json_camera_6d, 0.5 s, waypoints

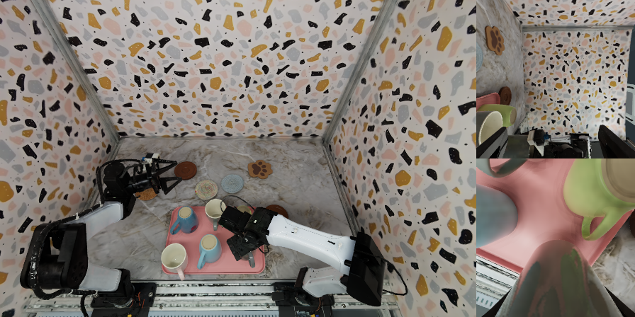R 28 296 761, -9 52 85, 86 -39 33, 79. L -222 49 785, 92 -28 26, 2 -64 -76, 91. Camera 886, 2 -65 -76
{"right": {"position": [0.028, 0.296, 0.761], "rotation": [-0.497, -0.765, 0.410, 0.863, -0.386, 0.325], "gripper": 0.079}, "left": {"position": [-0.222, 0.049, 0.785], "rotation": [-0.385, -0.711, 0.589, 0.020, -0.644, -0.765], "gripper": 0.091}}

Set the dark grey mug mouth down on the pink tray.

{"right": {"position": [0.021, 0.330, 0.803], "rotation": [-0.491, -0.779, 0.390, 0.863, -0.373, 0.341], "gripper": 0.039}, "left": {"position": [-0.222, 0.049, 0.784], "rotation": [-0.385, -0.711, 0.589, 0.020, -0.644, -0.765], "gripper": 0.092}}
